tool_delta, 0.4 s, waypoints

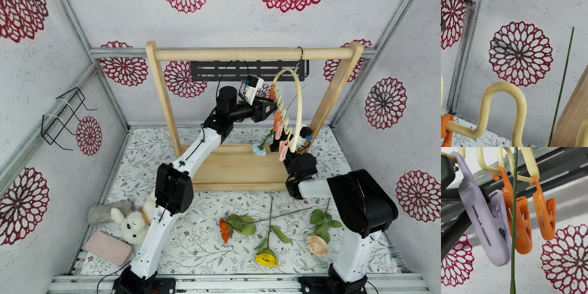R 218 539 551, -28 -35 89, 84 35 40, 1. L 188 458 584, 96 -5 27, 24 -30 -92, 45. Camera 798, 0 77 64, 100 0 0

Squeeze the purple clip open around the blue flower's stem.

R500500500500500500499 L486494510500503499501
